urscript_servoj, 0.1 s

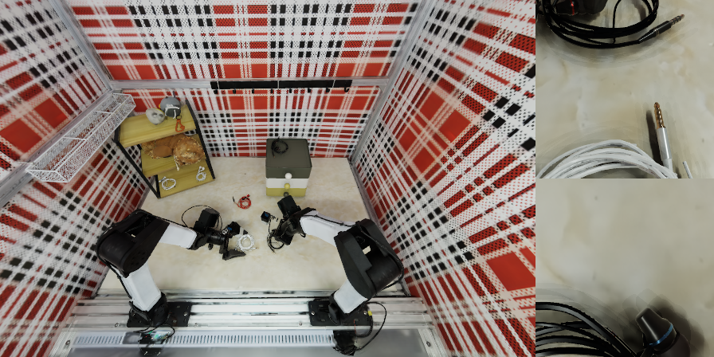R joints 29 96 49 -26 -12 -34, 274 -114 18, 15 33 -93, 89 -45 -2, 32. L joints -25 108 34 20 55 46, 242 38 14, -4 -88 -47, -100 3 4, 86. Camera -51 -69 794, 64 0 -77, -1 -100 -1
servoj([0.5022, 1.6683, 0.8599, -0.4616, -0.2180, -0.5858]) # right
rq_move(162) # right
servoj([-0.4346, 1.8876, 0.5969, 0.3509, 0.9527, 0.8083]) # left
rq_move(2) # left

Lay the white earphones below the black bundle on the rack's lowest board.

servoj([0.4994, 1.6640, 0.8678, -0.4427, -0.2275, -0.5853]) # right
rq_move(255) # right
servoj([-0.4364, 1.9040, 0.6037, 0.3653, 0.9294, 0.8155]) # left
rq_move(0) # left
